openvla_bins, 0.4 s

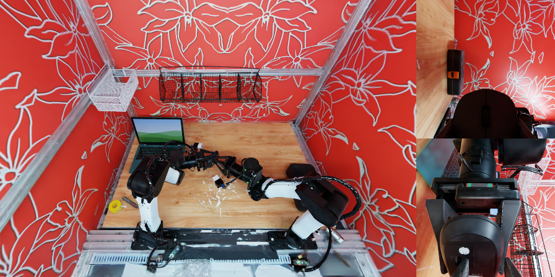R 41 106 812, -83 -37 42, -6 -69 -72, 32. L 26 97 842, 98 -17 9, -5 -70 -71, 58. Camera 870, 0 -65 -76

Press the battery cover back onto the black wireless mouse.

135 131 124 128 128 128 86 128 128 128 128 128 128 45
